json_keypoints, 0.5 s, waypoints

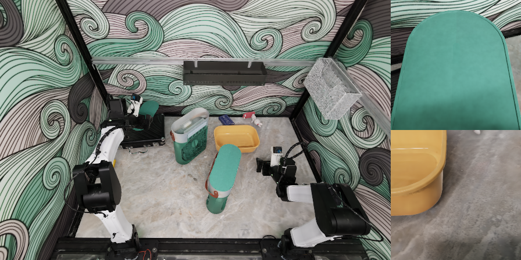R 381 -302 67, 89 3 -45, 2 -100 -1, 93. L 518 316 224, 78 -23 -59, -28 -96 0, 88. Camera -120 62 884, 65 0 -76, 0 -100 1
{"right": {"points": [274.3, -305.1, 121.9, 379.9, -245.3, 68.3, 382.5, -358.5, 66.7]}, "left": {"points": [424.5, 342.6, 294.6, 502.7, 263.8, 224.1, 532.5, 367.2, 223.7]}}

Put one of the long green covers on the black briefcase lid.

{"right": {"points": [274.3, -305.0, 121.9, 379.9, -245.3, 68.3, 382.5, -358.4, 66.8]}, "left": {"points": [454.8, 413.5, 201.3, 553.5, 366.7, 130.0, 548.5, 469.1, 129.5]}}
